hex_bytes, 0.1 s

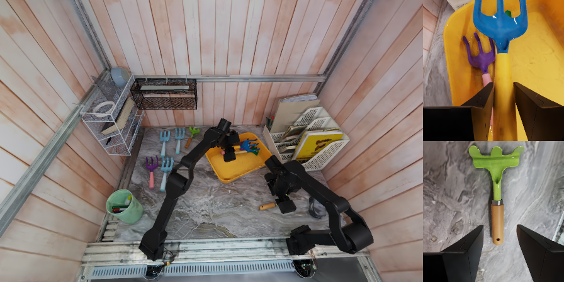R 304 802 305, 6 100 -8, 20 -9 -98, 37. L 121 781 592, 54 79 31, 14 28 -95, 18. Camera 892, 0 77 63, 100 0 0

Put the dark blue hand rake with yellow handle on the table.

8008008008008008009257B57FC7B28237DC795FFF
